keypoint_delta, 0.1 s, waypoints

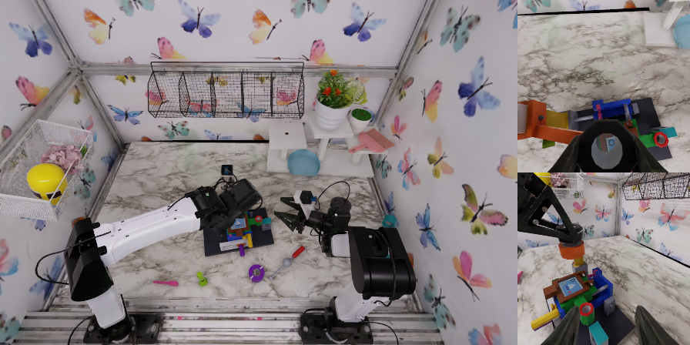R 81 712 440, -91 5 41, 41 0 91, 52. L -86 668 436, -6 70 71, 100 5 3, 46. Camera 881, 1 77 63, 100 -1 0

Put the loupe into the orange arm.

R500500500498499497502499505 L466495507583502441610505510
